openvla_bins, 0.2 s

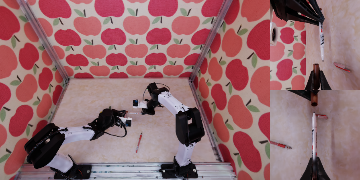R 55 154 884, -45 58 68, 2 -75 66, 9. L -72 150 872, 59 -28 75, -1 93 36, 13. Camera 886, -1 -64 -77

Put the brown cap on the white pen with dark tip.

127 129 127 128 128 129 0 128 128 127 129 128 129 0
